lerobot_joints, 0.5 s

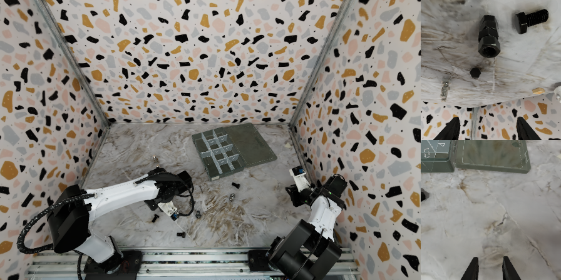R joints -45 66 38 -38 -40 -56, 246 -397 123, 68 24 -69, 34 -94 0, 25. L joints -52 91 64 -71 -33 77, 220 169 122, 37 42 -83, -74 67 1, 55. Camera -131 -47 883, 65 -2 -76, -1 -100 1
{"right_j1.pos": -45.1, "right_j2.pos": 65.8, "right_j3.pos": 38.1, "right_j4.pos": -38.1, "right_j5.pos": -40.3, "right_j6.pos": -55.8, "right_grip.pos": 26, "left_j1.pos": -52.5, "left_j2.pos": 91.0, "left_j3.pos": 64.1, "left_j4.pos": -70.7, "left_j5.pos": -33.1, "left_j6.pos": 77.5, "left_grip.pos": 58}

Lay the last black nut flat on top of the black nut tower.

{"right_j1.pos": -45.1, "right_j2.pos": 65.8, "right_j3.pos": 38.1, "right_j4.pos": -38.1, "right_j5.pos": -40.3, "right_j6.pos": -55.8, "right_grip.pos": 26, "left_j1.pos": -52.5, "left_j2.pos": 90.5, "left_j3.pos": 64.1, "left_j4.pos": -70.8, "left_j5.pos": -33.4, "left_j6.pos": 77.5, "left_grip.pos": 60}
